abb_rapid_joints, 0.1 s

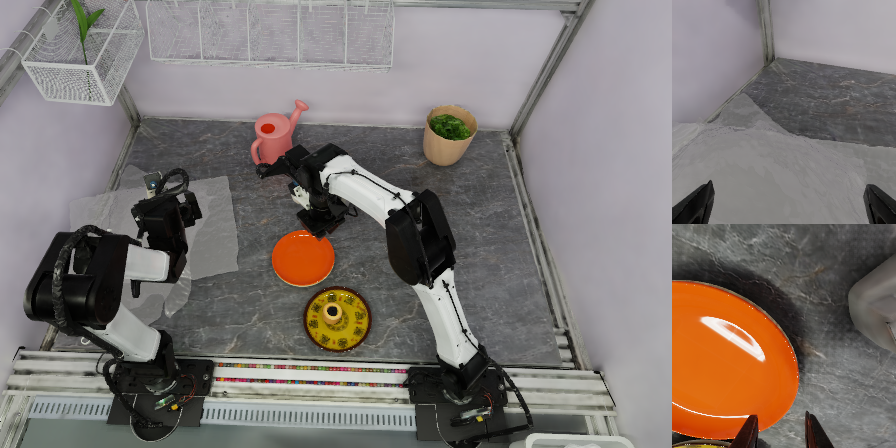R joints 42 128 113 -75 0 1, 320 -13 70, -1 -1 -100, 65 -76 0, 29. L joints -1 89 21 49 -25 -5, 381 364 99, 87 39 -31, 40 -92 -4, 92. Camera -184 -35 901, 54 -1 -84, 3 -100 3
T_ROB_R: MoveAbsJ [42.4,128.2,112.7,-75.2,0.0,1.5], vmax, fine, tool0;
T_ROB_R: g_MoveTo 28.6;
T_ROB_L: MoveAbsJ [-1.3,89.1,21.5,48.8,-24.8,-5.0], vmax, fine, tool0;
T_ROB_L: g_MoveTo 92.4;

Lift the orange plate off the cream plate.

T_ROB_R: MoveAbsJ [42.5,128.5,113.7,-76.3,3.8,2.5], vmax, fine, tool0;
T_ROB_R: g_MoveTo 28.7;
